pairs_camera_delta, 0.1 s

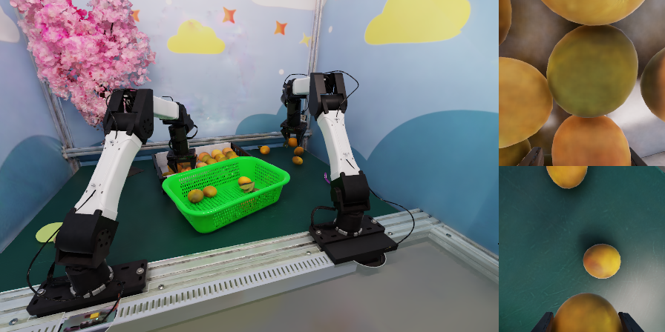R 201 -113 1030, 11 80 59, 82 27 -51, 46. L -257 25 904, 2 88 48, 99 -8 11, 60. Camera 432, 0 -91 -40

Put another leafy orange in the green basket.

R: position x=-17 y=-15 z=-39 rotation rx=-0.3 ry=-0.2 rz=+0.5 grip=-5 | L: position x=+0 y=-41 z=-26 rotation rx=+0.8 ry=+0.4 rz=+0.1 grip=-2
